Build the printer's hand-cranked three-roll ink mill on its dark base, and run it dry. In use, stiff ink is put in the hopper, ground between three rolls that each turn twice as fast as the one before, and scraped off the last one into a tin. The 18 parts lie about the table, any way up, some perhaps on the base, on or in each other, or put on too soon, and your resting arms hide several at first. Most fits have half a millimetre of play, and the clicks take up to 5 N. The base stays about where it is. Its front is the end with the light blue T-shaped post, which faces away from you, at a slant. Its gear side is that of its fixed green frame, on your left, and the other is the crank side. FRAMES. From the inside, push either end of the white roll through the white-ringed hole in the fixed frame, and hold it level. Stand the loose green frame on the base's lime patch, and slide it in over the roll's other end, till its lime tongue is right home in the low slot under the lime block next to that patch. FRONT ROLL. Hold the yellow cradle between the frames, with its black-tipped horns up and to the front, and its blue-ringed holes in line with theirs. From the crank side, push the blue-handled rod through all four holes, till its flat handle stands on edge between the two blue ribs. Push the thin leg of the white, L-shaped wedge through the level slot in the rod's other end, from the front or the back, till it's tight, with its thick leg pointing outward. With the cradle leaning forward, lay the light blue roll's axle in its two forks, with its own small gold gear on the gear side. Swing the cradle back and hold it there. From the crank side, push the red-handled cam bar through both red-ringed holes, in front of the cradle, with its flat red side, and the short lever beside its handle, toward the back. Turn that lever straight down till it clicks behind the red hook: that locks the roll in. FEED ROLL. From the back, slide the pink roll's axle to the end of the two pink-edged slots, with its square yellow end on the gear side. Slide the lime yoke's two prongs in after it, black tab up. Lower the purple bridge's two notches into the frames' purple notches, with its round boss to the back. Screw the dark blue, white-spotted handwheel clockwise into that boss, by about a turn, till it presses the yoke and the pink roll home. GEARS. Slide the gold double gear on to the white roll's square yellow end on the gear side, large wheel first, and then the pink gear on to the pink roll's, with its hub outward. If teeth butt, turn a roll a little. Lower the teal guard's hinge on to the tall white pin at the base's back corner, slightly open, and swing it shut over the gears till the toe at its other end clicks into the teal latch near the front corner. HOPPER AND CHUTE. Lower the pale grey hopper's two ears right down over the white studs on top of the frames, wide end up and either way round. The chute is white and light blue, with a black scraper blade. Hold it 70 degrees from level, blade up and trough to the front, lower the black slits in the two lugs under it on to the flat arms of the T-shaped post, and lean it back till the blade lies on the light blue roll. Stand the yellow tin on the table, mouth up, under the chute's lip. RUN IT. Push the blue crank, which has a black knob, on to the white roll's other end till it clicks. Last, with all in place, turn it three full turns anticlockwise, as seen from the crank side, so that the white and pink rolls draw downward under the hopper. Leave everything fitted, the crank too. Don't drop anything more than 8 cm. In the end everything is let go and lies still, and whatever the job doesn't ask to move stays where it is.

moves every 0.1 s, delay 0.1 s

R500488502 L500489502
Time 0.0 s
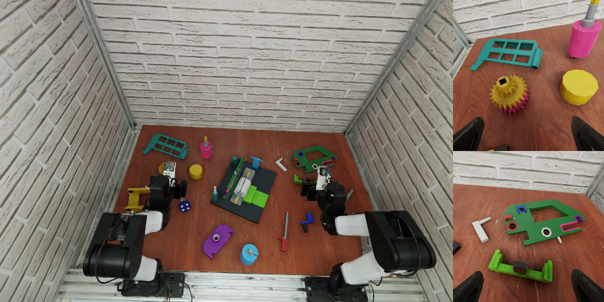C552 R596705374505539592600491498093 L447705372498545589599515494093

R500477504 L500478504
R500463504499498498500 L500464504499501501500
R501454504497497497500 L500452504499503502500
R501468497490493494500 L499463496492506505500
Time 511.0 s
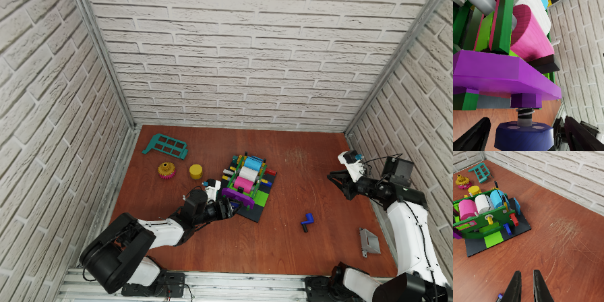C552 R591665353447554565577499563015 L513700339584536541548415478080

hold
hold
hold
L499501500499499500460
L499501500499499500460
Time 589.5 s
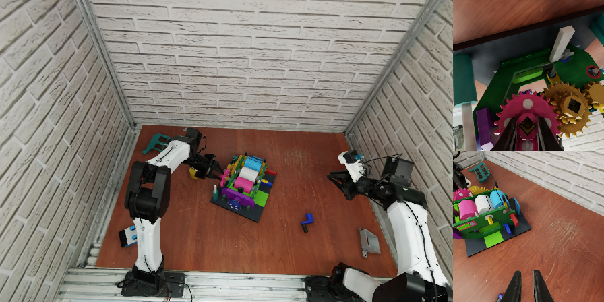C552 R591665353447554565577499563015 L499699370573568494539465585022

L508502497492500503490
L507502498489500505490
L505502498493500502490
L505502498500500498490
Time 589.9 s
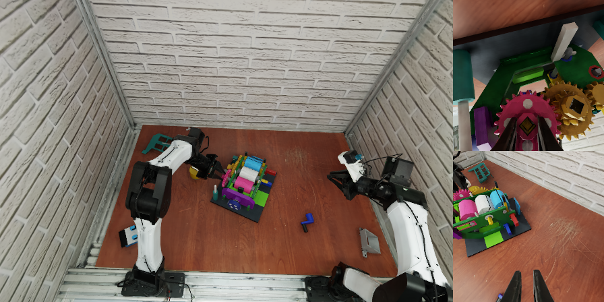C552 R591665353447554565577499563015 L501699369571570492540470587022

L504502497501501497490
L504502497
L504502498
L504502497
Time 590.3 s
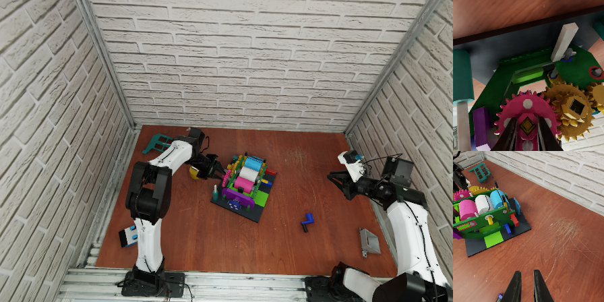C552 R591665353447554565577499563015 L501699369571570493539468586022

L504502496
L504502496
L504502497
L503502496
L503502497
L503501497
L503501497
L503501498
L503501498
L503501498
L503501498
L503501498
L503501498
L503501498
L503501498
L503501498
L500501500500500501490
L497501501
L497501501501500502520
L497501501501500502520
L496502502500499502515
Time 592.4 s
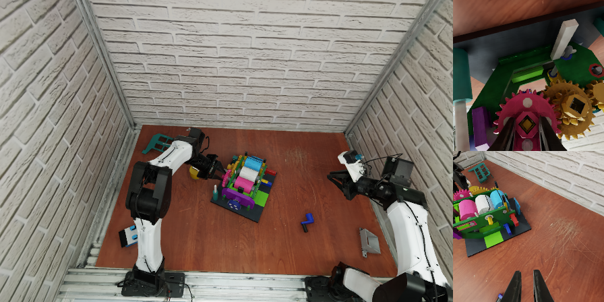C552 R591665353447554565577499563015 L501699369572569493540468586033

L494503503500499503500
L494503503500499503500
L494503503500499503500
L484493504500498503500
L475483505500498503500
L466472509502498505500
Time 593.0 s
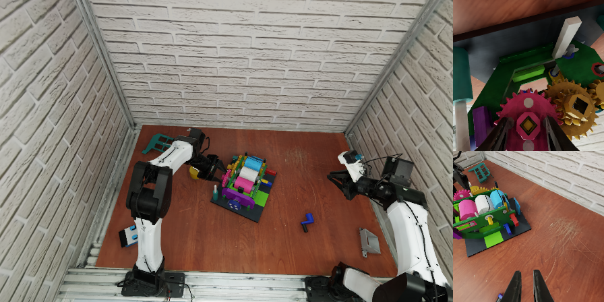C552 R591665353447554565577499563015 L501698368572568491540468586041

L460464515504497507500
L457480523507496514500
L457499527508495521500
L465513520505496520500
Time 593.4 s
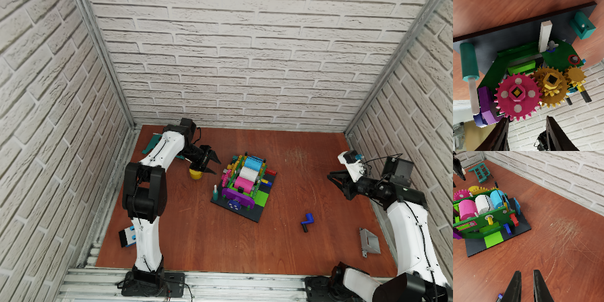C552 R591665353447554565577499563015 L494689373571570495540465585041

L463521524505494523500
L458522530508493525500
L461515530509493522500
L458514535511492523500
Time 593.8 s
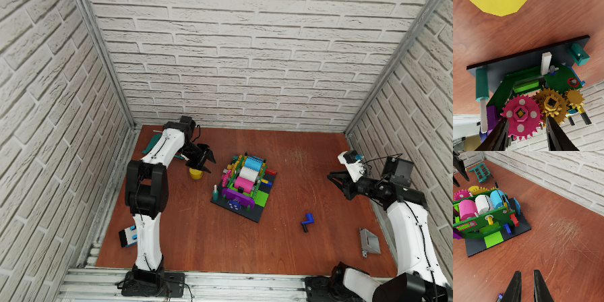C552 R591665353447554565577499563015 L488694378559581498544470585041

L455515539512491525500
L459512536512492522500
L456512539512491523500
L452511542513490524500
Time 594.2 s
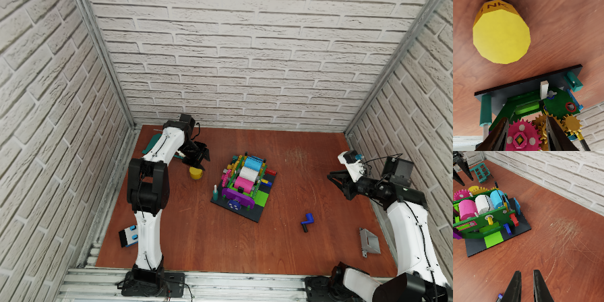C552 R591665353447554565577499563015 L481700384545589505546472584041

L457507538512490521500
L453507539512489523500
L450505541513488525500
L455502537512489521500
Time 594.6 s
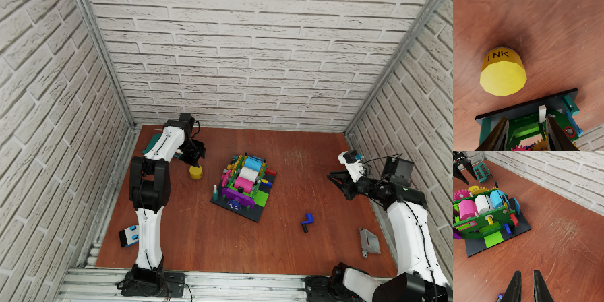C552 R591665353447554565577499563015 L476703390534594511547474584041

L451501538513487523500
L446500540514486524500
L453497536513487521500
L449496538514486523500
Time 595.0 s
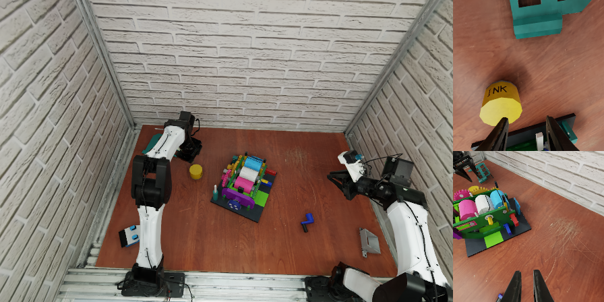C552 R591665353447554565577499563015 L468707398516597520547475585041

L445495539515484525500
L439493544516483527500
L435492545517481528500
L445489536515484523500
